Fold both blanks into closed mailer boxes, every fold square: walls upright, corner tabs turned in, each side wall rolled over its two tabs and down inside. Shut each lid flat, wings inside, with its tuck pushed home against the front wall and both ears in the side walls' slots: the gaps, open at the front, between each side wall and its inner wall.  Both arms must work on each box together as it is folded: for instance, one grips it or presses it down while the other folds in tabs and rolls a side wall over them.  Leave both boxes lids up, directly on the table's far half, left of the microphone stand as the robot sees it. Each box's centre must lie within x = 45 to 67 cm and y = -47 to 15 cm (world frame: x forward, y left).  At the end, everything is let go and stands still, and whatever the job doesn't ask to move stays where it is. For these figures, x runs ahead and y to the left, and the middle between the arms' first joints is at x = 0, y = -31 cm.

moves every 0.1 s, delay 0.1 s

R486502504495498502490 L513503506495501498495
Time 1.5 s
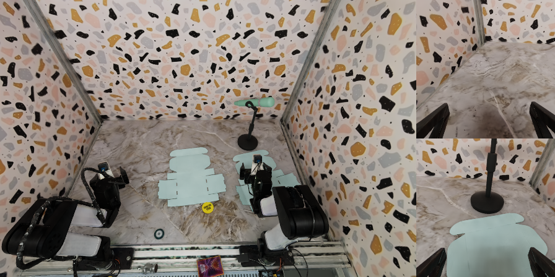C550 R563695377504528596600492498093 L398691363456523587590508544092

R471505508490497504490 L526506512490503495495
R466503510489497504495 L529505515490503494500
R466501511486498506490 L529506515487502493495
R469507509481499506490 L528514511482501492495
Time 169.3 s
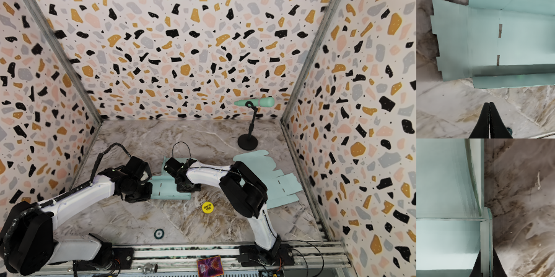C550 R488714354501596527600499500005 L444702335520597516598479504000

L503495496509503494500
L509501506509503493500
L511504510510502493500
L514500516511502492500
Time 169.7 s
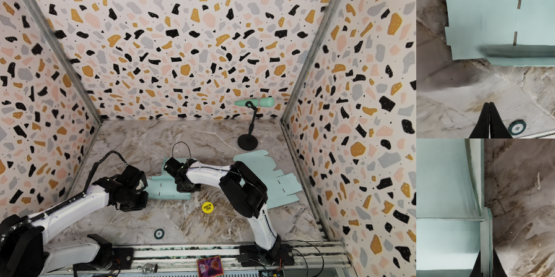C550 R488714354501596527600499500005 L441707328518598513598481504000

L517495521513502491500
L518493523513502491500
L517493522512502491500
L517492522511502491500
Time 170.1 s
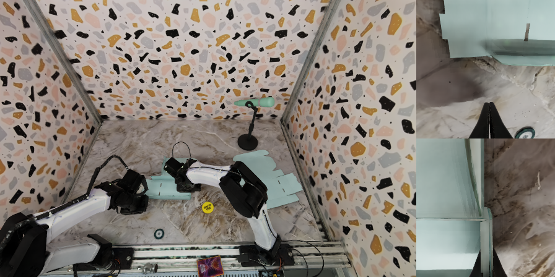C550 R488714354501596527600499500005 L441711328518597514598481503000

L517492521511502492500
L517492521511502492500
L516491521511501491500
L516488521511501491500
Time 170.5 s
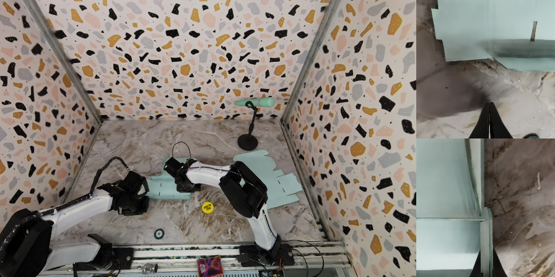C550 R488714354501596527600499500005 L441714328518597514598481503000

L516485521511501491500
L517484521511502492500
L516484520511501492500
L516484520510501492500
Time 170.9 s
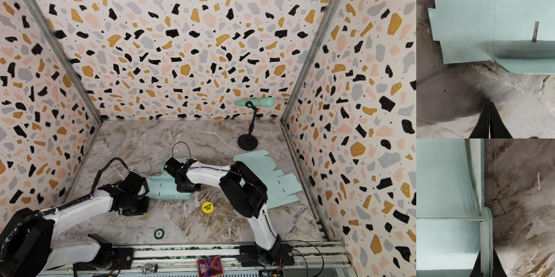C550 R488714354501596527600499500005 L441714329519597515598480503000

L514485518509501492500
L512486515508501494500
L510489511506501495500
L507492507504501497500
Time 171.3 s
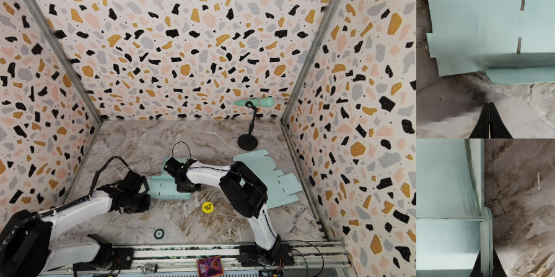C550 R488714354501596527600499500005 L444712332523595522597476501000

L505495505
L502497502
L501498501
hold
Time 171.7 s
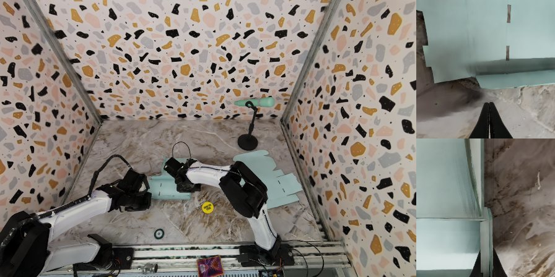C550 R488714354501596527600499500005 L445710333525594524597474500000

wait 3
L501503503499499500500
L502505507
L502505512
L501505515
L500503517
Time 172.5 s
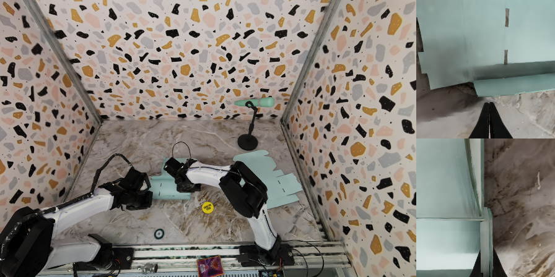C550 R488714354501596527600499500005 L446711335525594523597474500000

L498503518
L498503518
L498504517
L500503516
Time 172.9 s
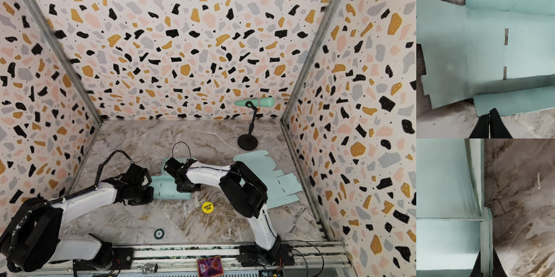C550 R488714354501596527600499500005 L446711341525594523597474501000

L501503516
L504503514
L505504513
L507504511
